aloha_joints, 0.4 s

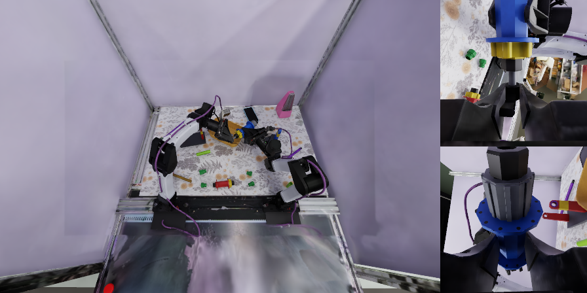R joints 17 88 25 73 -18 94, 351 -102 238, 80 58 16, 12 11 -99, 34. L joints -28 111 95 -39 67 -25, 292 -32 238, -23 -92 -32, -30 -25 92, 21. Camera -174 11 958, 51 2 -86, 1 -100 -2
[-0.484, 1.940, 1.664, -0.679, 1.162, -0.430, 0.24, 0.296, 1.531, 0.435, 1.268, -0.323, 1.642, 0.39]

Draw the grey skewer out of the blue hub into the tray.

[-0.465, 1.879, 1.580, -0.681, 1.183, -0.401, 0.00, 0.296, 1.531, 0.435, 1.268, -0.323, 1.641, 0.00]
